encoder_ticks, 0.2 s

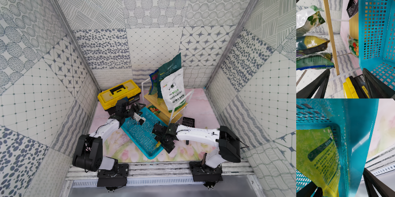R joints 63 92 63 -54 -3 111, 131 -31 84, -1 13 -99, -75 -66 -8, 77. L joints -14 82 47 6 40 112, 361 104 193, 49 -79 -38, -19 32 -93, 79. Camera -107 66 894, 63 -1 -78, -3 -100 -1
2762,3092,2761,1433,2015,3307,77,1889,2984,2586,2118,2501,3322,79

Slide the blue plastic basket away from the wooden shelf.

2786,3013,2692,1504,2040,3309,46,1889,2984,2586,2118,2501,3322,79
